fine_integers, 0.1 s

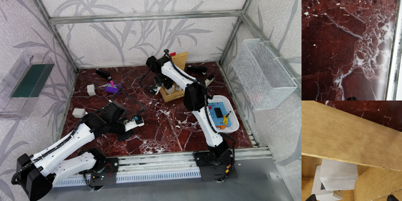R 459 -98 101, 31 -30 -90, 76 65 5, 70. L 122 112 131, 11 -56 -82, -98 -20 0, 0. Camera -199 32 872, 57 -2 -82, -6 -100 -2
45896,-9776,10052,11486,24548,-1995,6968,12191,11242,13067,20803,-16979,6482,0

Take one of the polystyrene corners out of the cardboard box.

45169,-10957,10005,11369,24687,-2707,6910,12176,11261,13060,20808,-16982,6477,0
